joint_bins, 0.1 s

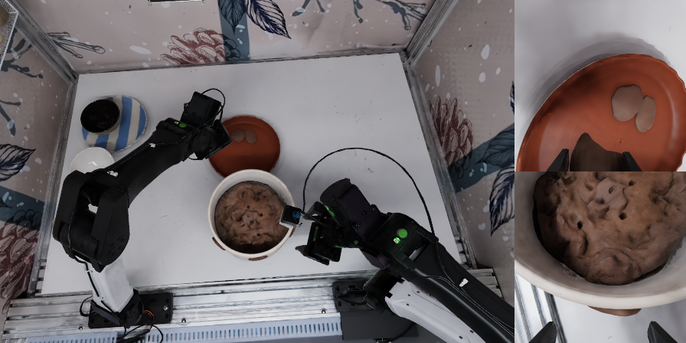R joints 39 52 44 -54 -16 -27, 139 -127 148, 16 50 -85, 94 -33 -2, 67. L joints -27 117 85 -30 3 -54, 425 68 62, 37 -26 -89, 35 -85 39, 40. Camera 27 -23 840, 36 -1 -93, -6 -100 -1

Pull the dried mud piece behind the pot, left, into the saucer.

133 133 128 135 131 133 189 128 128 128 128 128 128 104
